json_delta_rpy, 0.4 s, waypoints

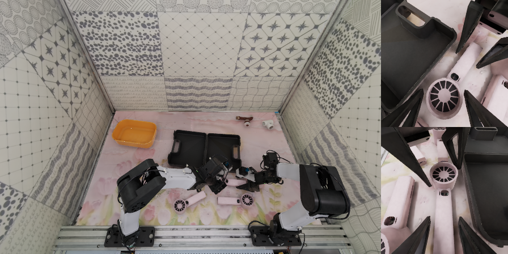R 229 -192 29, 9 76 -65, 99 -11 1, 49. L 237 -90 45, 32 -55 -78, -86 -51 1, 77. Camera -120 62 886, 64 -1 -77, -1 -100 1

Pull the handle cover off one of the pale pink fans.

{"right": {"position": {"x": 0.8, "y": 0.9, "z": -3.8}, "rotation": {"roll": 0.1, "pitch": 0.5, "yaw": -0.2}, "grip": 0.55}, "left": {"position": {"x": -0.1, "y": -1.3, "z": -13.0}, "rotation": {"roll": 0.3, "pitch": 0.4, "yaw": -0.1}, "grip": 0.87}}
